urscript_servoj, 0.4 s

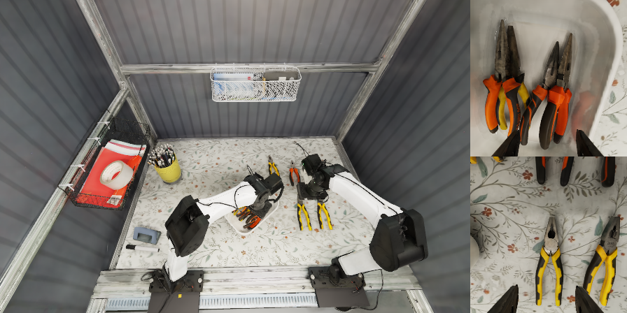R joints 14 88 65 -57 4 15, 293 -236 113, 18 -1 -98, 0 -100 1, 51. L joints -54 111 90 -60 -5 -13, 246 -17 100, 16 -8 -98, -66 -75 -5, 49. Camera -89 76 884, 62 -1 -78, -2 -100 -1
servoj([0.2420, 1.5278, 1.1396, -0.9979, 0.0629, 0.2547]) # right
rq_move(108) # right
servoj([-0.9499, 1.9388, 1.5708, -1.0426, -0.0958, -0.2218]) # left
rq_move(115) # left

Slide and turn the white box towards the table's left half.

rq_move(106) # right
servoj([-0.9211, 1.8186, 1.4588, -1.0612, -0.0547, -0.6088]) # left
rq_move(128) # left
